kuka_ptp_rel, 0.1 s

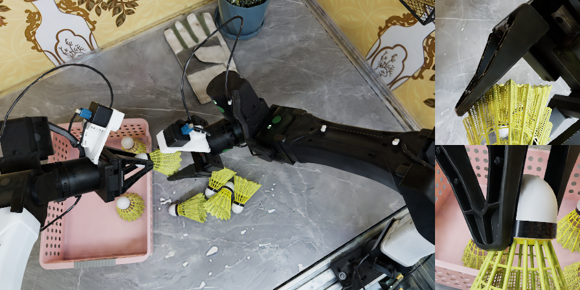R joints 23 104 60 5 -50 -31, 357 -12 140, 17 90 -41, 98 -17 3, 63. L joints -19 112 91 -47 55 21, 365 34 178, -6 -84 -53, -75 -31 58, 25. Camera 159 -3 745, 28 -16 -95, -49 -87 0

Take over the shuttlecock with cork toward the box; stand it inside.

R: PTP_REL {A1 0.00, A2 0.02, A3 0.05, A4 -0.01, A5 0.08, A6 0.06}
R: GRIP(60.2)
L: PTP_REL {A1 -0.07, A2 -0.02, A3 -0.06, A4 0.12, A5 0.03, A6 -0.08}
L: GRIP(19.6)
